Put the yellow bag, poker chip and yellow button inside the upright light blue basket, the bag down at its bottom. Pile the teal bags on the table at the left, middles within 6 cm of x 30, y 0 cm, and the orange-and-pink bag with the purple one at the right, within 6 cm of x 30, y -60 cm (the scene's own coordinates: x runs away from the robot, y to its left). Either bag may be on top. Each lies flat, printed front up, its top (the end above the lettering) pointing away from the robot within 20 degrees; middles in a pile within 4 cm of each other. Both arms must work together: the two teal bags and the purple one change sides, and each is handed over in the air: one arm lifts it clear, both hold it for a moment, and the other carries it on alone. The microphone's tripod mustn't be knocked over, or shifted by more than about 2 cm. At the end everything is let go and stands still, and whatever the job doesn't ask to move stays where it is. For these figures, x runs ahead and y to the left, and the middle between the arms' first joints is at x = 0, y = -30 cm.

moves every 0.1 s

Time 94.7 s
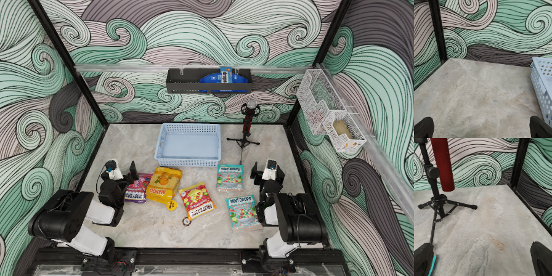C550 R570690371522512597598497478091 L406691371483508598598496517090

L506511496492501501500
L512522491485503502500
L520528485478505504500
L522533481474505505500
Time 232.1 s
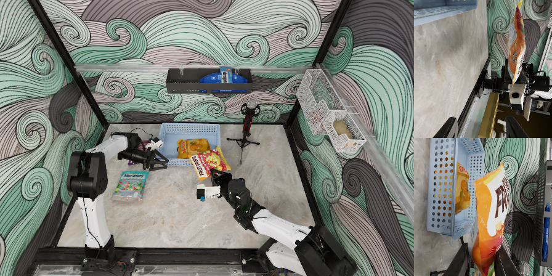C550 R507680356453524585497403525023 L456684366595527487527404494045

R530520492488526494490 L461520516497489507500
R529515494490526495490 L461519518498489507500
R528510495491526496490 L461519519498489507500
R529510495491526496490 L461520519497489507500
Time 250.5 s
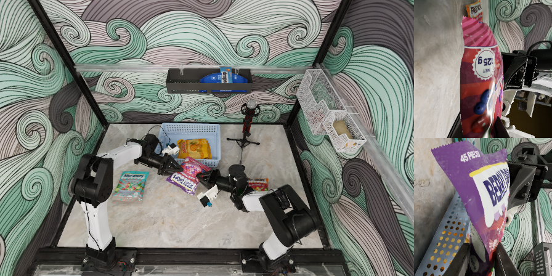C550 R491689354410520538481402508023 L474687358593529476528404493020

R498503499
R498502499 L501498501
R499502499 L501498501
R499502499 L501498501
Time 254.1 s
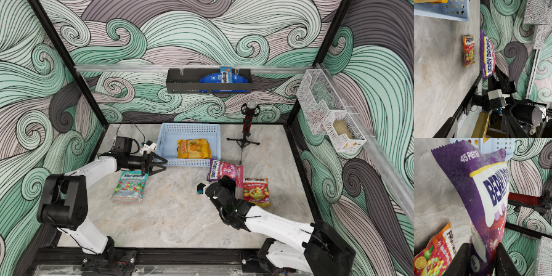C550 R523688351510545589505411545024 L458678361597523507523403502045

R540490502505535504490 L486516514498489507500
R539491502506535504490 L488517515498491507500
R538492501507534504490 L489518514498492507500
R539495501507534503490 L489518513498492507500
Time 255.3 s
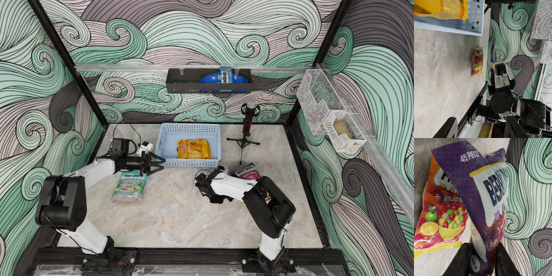C550 R545697351575547546540412525024 L455682365594529516529404506045

R526505494503530495490
R521507496502528495490
R518507498501525495490
R516505499500521495490
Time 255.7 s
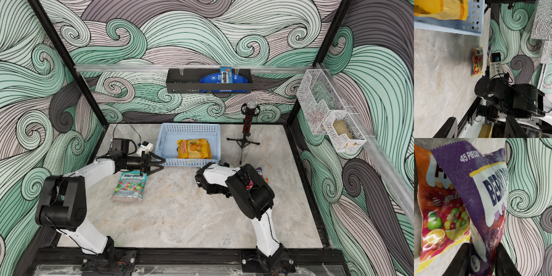C550 R547703352585545526543411512024 L455682365594529516529404505045

R514503497499514495490
R514501495499509495490
R513500494498505495490
R512500497498503496490
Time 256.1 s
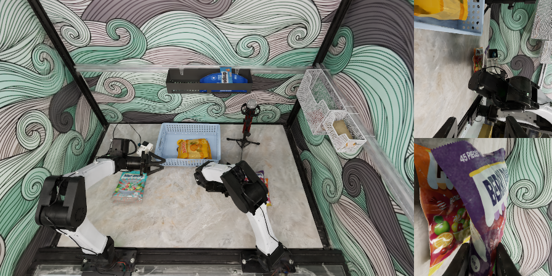C550 R548706351588545518544411508024 L455682365594529516529404506045

R512501498498502496490
R512502498498501496490
R512502499498501496490
R512501499498501496490
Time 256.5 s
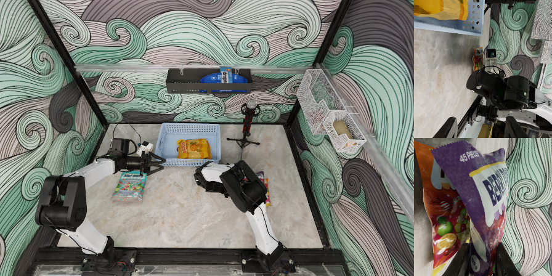C550 R548707351588545518544411508024 L455682365594529516529404505045

R512499498498501496490
R512498498498501496490
R513497498498501496490
R511497499498501496490
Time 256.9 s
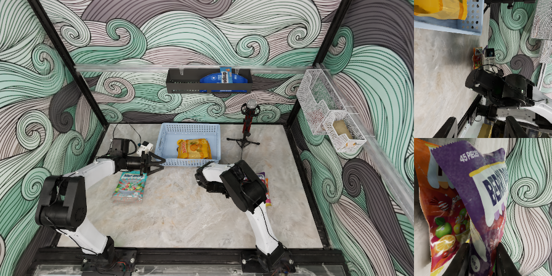C550 R550708350588544516543410508024 L455682365594529516529404505045

R507496500499500497490
R503496501500499497490
R502496500499498497490
R502497500499498497490
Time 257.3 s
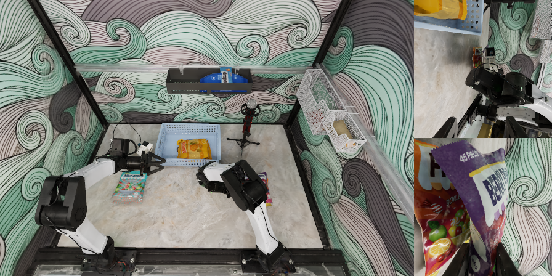C550 R551707351589543516542410508024 L455682365594529515528404505045

R501498500
hold
hold
hold
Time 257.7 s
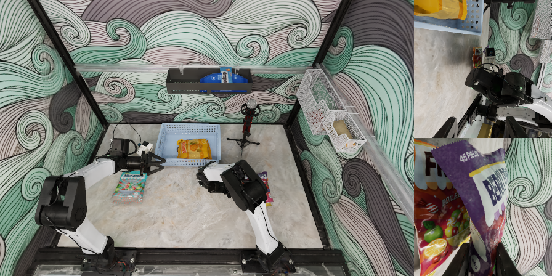C550 R551707351590541516540409509024 L455682365594529515528404505045

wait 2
R500505500
R500510500
R499511500500500501524
R498511500501500501524
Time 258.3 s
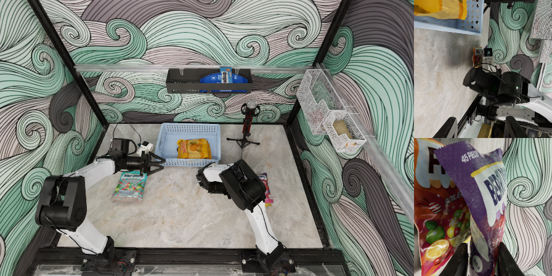C550 R552708350590540516539408511036 L455682365594529515528404505045

R496510501502500502519
R495512501502501503500
R489512499503501503500
R482512498503501504500
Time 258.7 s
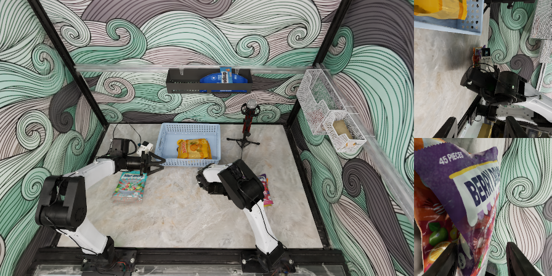C550 R551710350591539516537408512046 L455682365594529515528404505045

R472507497503501504500
R466501495503502505500
R470489495501496504500
R478479495498489503500
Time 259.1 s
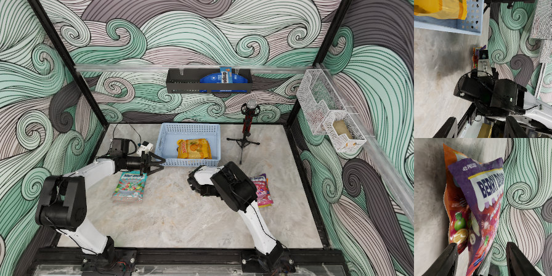C550 R542709350590538522536408512046 L455682365594529515528404505045

R485468496497484502500
R489457499498480503500
R490451502499478503500
R490452503499477503500
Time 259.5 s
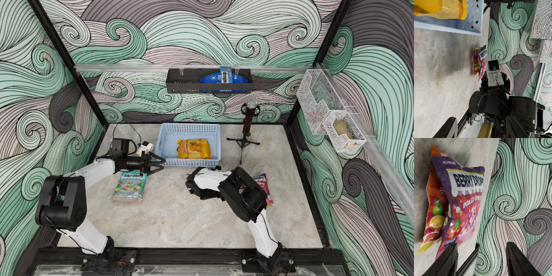C550 R540696349584539538532408522046 L455682365594529515528404505045

R491456501501478504500
R491458499503480506500
R492472500504486507500
R492486502503492506500
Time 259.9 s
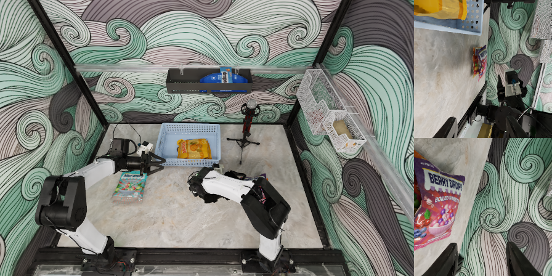C550 R540683349575540553529408527046 L455682365594529515528404505045

R492499504502496505500
R492504503501498505500
R493504503502499506500
R493504502503499506500
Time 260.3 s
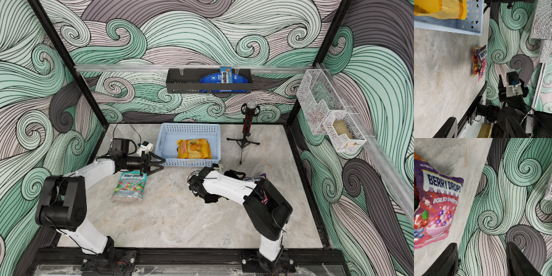C550 R539683349574540554528408528046 L455682365594529515528404505045

R494504502503500506500
R495502501502500505500
R497500500501500504500
hold
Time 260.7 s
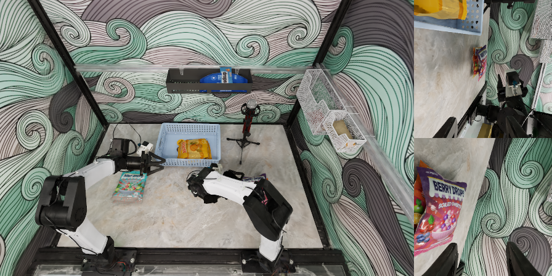C550 R538684350573541555531409527046 L455682365594529515528404505045

hold
hold
hold
hold
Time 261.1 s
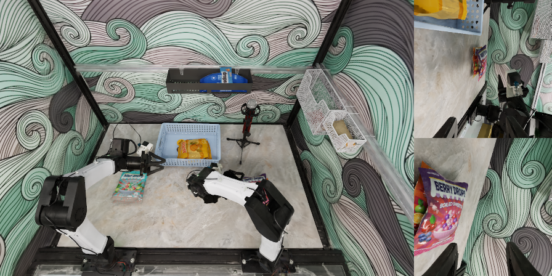C550 R538684350572542555533409527046 L455682365594529515528404505045

hold
hold
hold
hold
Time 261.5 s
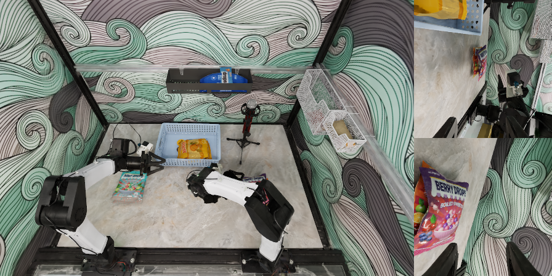C550 R538684349572542555533409527046 L455682365594529515528404505045

hold
hold
hold
hold
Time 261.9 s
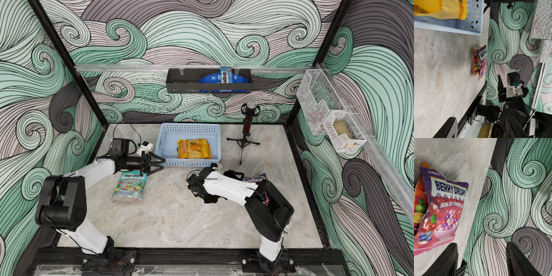C550 R538684349572542555533409527046 L455682365594529515528404505045

hold
hold
hold
hold
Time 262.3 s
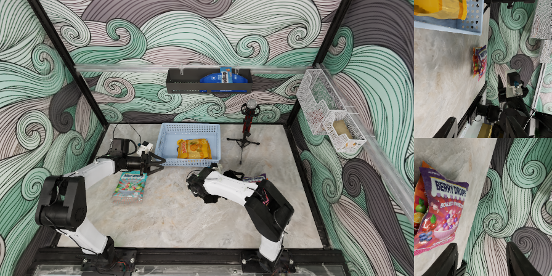C550 R538684349572542555533409527046 L455682365594529515528404505045

done
